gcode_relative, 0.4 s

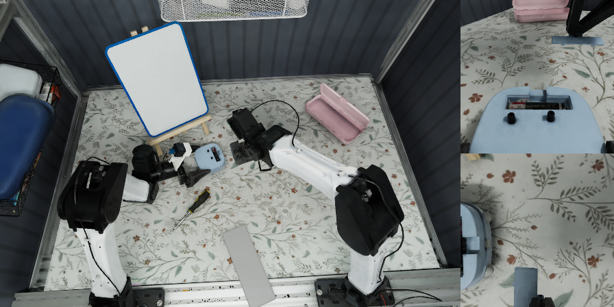R 408 -38 83, 43 15 -89, 30 -95 -1, 0. L 404 101 37, 34 -92 -18, -94 -35 1, 88. Camera 19 10 836, 45 0 -89, -5 -100 -2

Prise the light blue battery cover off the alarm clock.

T1 G91 G1 X-10.9 Y-40.2 Z-29.1 A-4.6 B-1.3 C-1.0 S0.0
T2 G91 G1 X-0.1 Y0.0 Z0.4 A0.0 B0.0 C0.0 S85.2
